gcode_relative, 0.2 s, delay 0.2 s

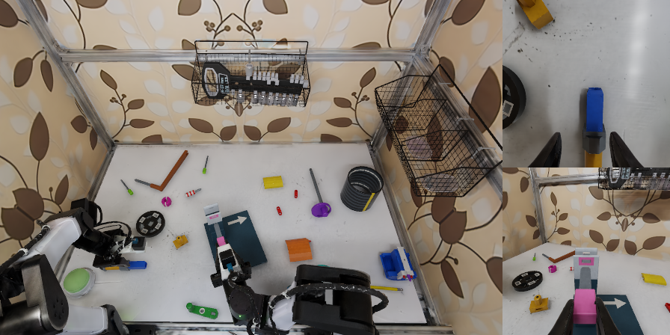R 200 18 175, 93 36 3, 36 -93 1, 19. L 211 320 67, 6 -31 -95, -100 -5 -5, 43. Camera -112 -78 901, 63 3 -78, 2 -100 -2

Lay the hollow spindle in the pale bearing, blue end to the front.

T1 G91 G1 X0.0 Y0.0 Z0.0 A0.0 B0.0 C0.0 S0.0
T2 G91 G1 X0.2 Y0.1 Z0.5 A0.0 B-0.3 C-0.1 S43.4
